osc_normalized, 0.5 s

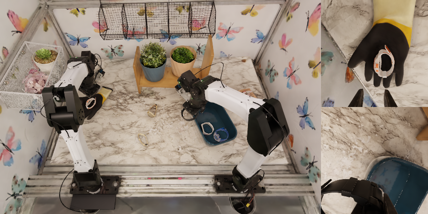R 313 -133 129, 30 -6 -95, 62 -74 24, 20. L 410 387 122, 12 34 -93, -45 -82 -35, 25. Camera -178 9 883, 55 2 -83, 0 -100 -2

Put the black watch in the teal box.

[0.113, -0.315, -0.051, 0.000, 0.000, -0.275, 0.65, 0.000, 0.000, 0.000, 0.000, 0.000, 0.000, 0.42]
